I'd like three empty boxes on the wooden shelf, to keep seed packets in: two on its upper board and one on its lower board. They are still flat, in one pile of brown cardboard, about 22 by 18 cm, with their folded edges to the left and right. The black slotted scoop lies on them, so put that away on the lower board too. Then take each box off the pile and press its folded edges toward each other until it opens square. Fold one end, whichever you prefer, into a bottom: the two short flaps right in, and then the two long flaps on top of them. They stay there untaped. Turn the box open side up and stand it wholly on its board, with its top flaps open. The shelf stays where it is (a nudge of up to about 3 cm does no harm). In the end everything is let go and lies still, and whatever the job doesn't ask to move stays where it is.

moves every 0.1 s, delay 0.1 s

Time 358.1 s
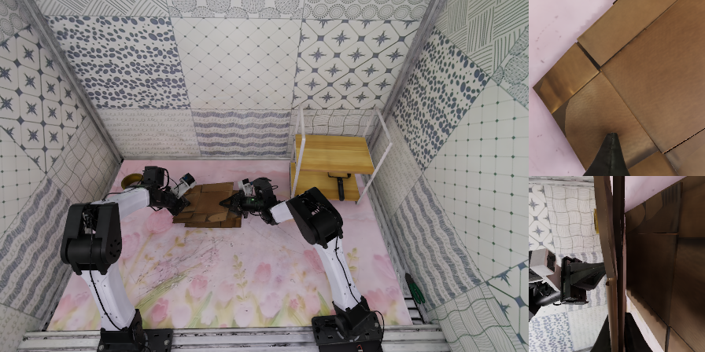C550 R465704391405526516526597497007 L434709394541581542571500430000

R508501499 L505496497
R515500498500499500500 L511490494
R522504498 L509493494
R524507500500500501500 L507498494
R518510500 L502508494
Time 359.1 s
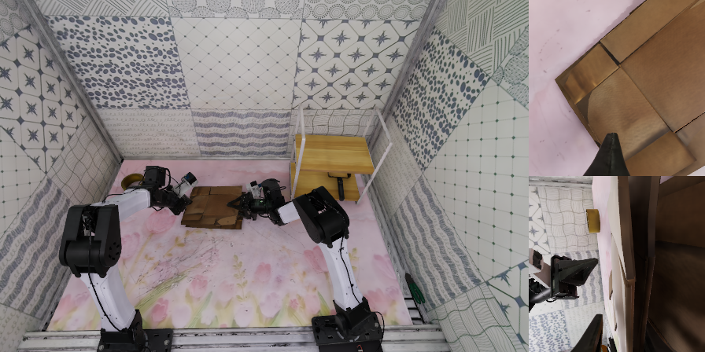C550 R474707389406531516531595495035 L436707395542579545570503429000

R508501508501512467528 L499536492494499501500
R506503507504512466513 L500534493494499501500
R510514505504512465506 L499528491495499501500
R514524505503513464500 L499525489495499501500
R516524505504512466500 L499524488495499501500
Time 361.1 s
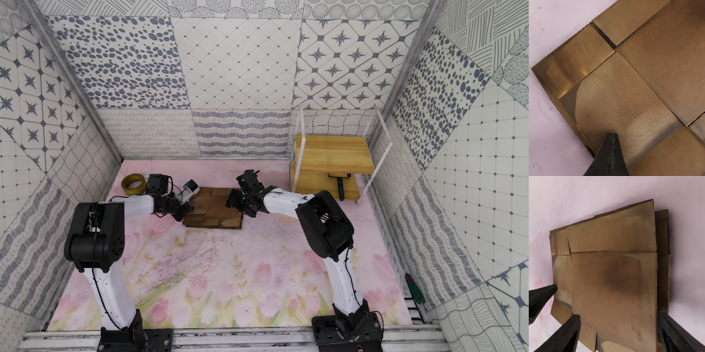C550 R478708392450578538583555495069 L436716393542580544571502429000

R503503501 L499507495497500500500
R502503500 L499507495497500500500
R500503499 L499507495497500500500
R500503498 L499507495497500500500
R500503498 L499507495497500500500
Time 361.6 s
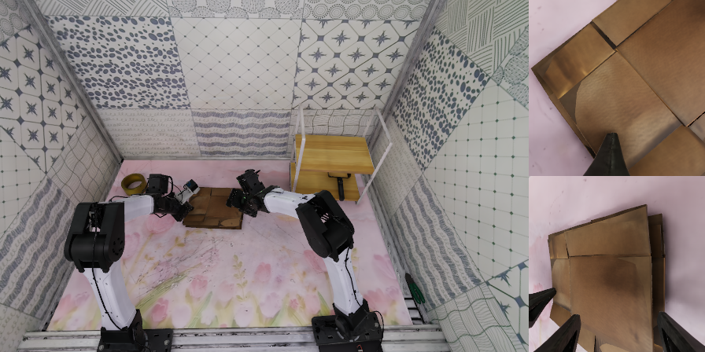C550 R479708392452578539583555493069 L436716393542580544571502429000

R500503498 L499507495497500500500
R500502499 L499507495497500501500
L499507495497500501500
L499507495497500500500
R498502500 L499507495497500500500
R496502500500498500500 L499507495497500500500
R495503501 L499507495497500500500
R494503502 L499507495497500500500
R492502503 L499507495497500500500
R491502504 L499507495497500500500
R490502505 L499503497497500500500
R490505505 L500500499497500501500
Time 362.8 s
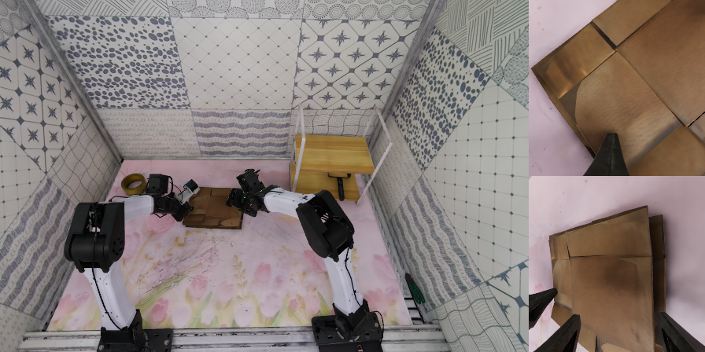C550 R479708393451578539583555493069 L436716393542580544571502429000

R489507503499499501500 L500495500497500501500
R487507501498498502500 L500489502
R484503501498496508500 L499486502
R480499501497494513500 L498483502
R479496500496493518500 L496484501
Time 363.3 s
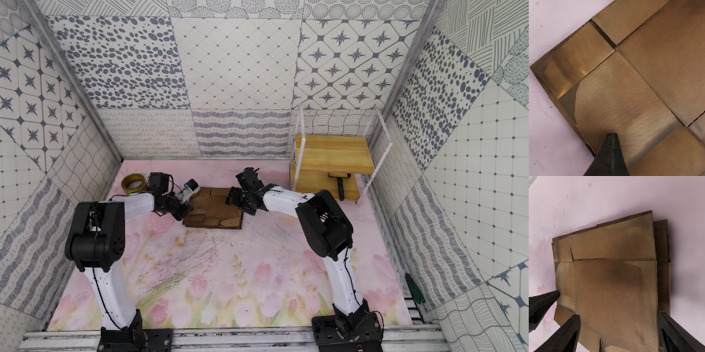C550 R478707394450577539582557493069 L436716393540582541571501430000

R479496499495492520500 L495485502
R483498498495492520500 L495488503
R487498499494492519500 L496491503503501498500
R488496499495492520500 L496500502502501498500
R486493497496491520500 L496508501
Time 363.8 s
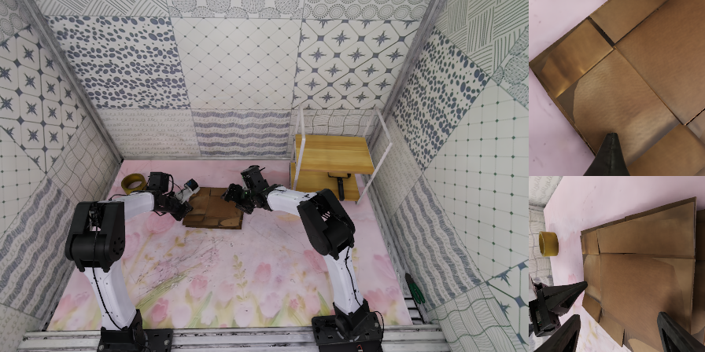C550 R473703394432566532568573495069 L435716392540582540571500430000

R487495495497490520495 L495508502
R489494496497490521495 L494507504
R491496497498489523494 L494507504
R492499497498488524494 L493506505
R492504497499489524494 L493506504501500503500
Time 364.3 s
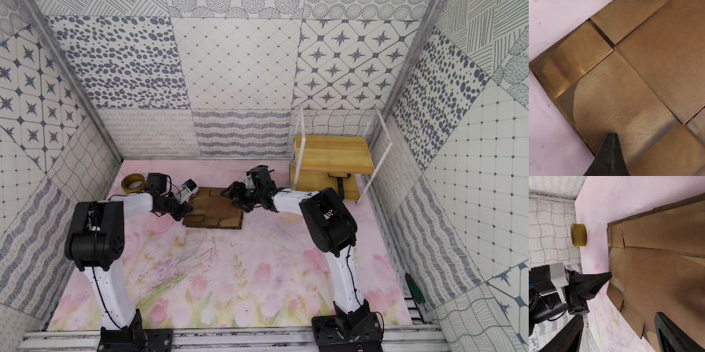C550 R471699393416549525549587497063 L435716393544580541571497429000

R491506497500490524494 L493506504501500503500
R491512496499492519494 L493506504501500503500
R492515495499494515494 L493506504501500503500
R492511496500495510494 L493502504501500503500
R493506497501496507494 L493498505501500503500
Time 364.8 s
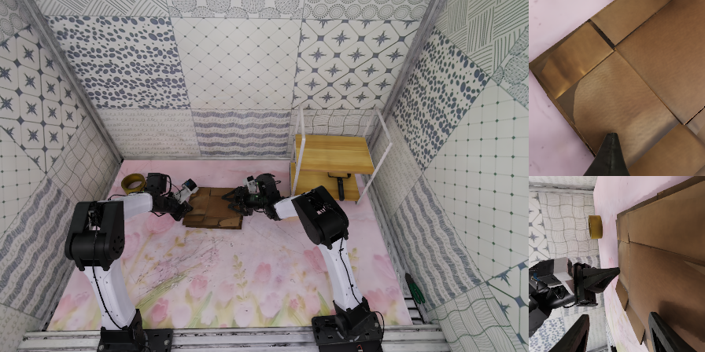C550 R469704393407531518530595496052 L435716393544580541571497429000

R494502498501497504494 L493493505501500503500
R495501498501497503494 L493489506501500503500
R496502498501497502494 L493486506501500503500
R497502498501497502494 L493484506502500503500
R497502498501497502494 L494481507503501503500
